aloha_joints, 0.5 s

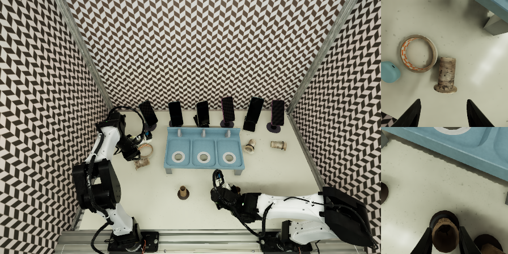R joints 68 79 34 -10 31 33, 192 -51 65, 65 26 -72, 41 -91 5, 29. L joints 10 98 81 -65 12 70, 344 333 129, 15 -18 -97, -87 -50 -4, 55. Camera -117 67 892, 63 1 -78, 0 -100 -1
[0.180, 1.718, 1.422, -1.141, 0.208, 1.221, 0.58, 1.193, 1.379, 0.588, -0.183, 0.541, 0.577, 0.31]

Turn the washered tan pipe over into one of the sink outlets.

[0.059, 1.825, 1.626, -1.358, 0.362, 0.827, 0.58, 1.179, 1.310, 0.650, -0.283, 0.535, 0.562, 0.10]
